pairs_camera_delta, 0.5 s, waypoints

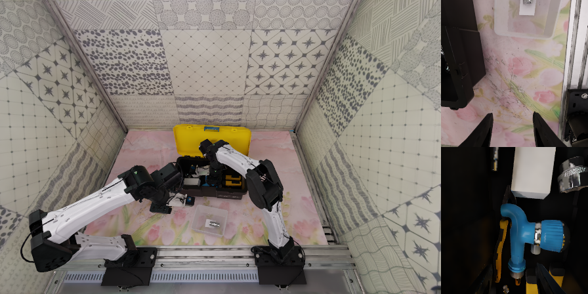R -37 173 890, -13 69 71, 7 -71 70, 49. L -199 224 708, 9 52 85, -12 85 -51, 46. Camera 882, 0 -64 -77

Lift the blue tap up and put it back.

R: position x=+0 y=+0 z=+0 rotation rx=+0.1 ry=-0.1 rz=+0.1 grip=-1 | L: position x=+20 y=-2 z=+25 rotation rx=-9.3 ry=+0.7 rz=+1.7 grip=+1
